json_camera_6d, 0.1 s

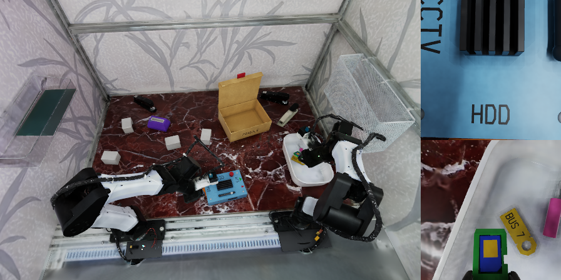R 376 71 885, -22 19 96, 90 -35 27, 24. L -37 210 881, 49 38 79, 25 80 -54, 22. Camera 872, -2 -57 -82
{"right": {"position": [0.376, 0.071, 0.885], "rotation": [-0.386, -0.918, 0.094, 0.897, -0.350, 0.271], "gripper": 0.024}, "left": {"position": [-0.037, 0.210, 0.881], "rotation": [0.836, -0.462, -0.296, 0.250, 0.801, -0.544], "gripper": 0.022}}

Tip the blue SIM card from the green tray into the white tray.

{"right": {"position": [0.420, 0.055, 0.886], "rotation": [-0.389, -0.879, 0.274, 0.914, -0.406, -0.002], "gripper": 0.020}, "left": {"position": [-0.037, 0.210, 0.881], "rotation": [0.836, -0.462, -0.295, 0.250, 0.800, -0.545], "gripper": 0.000}}
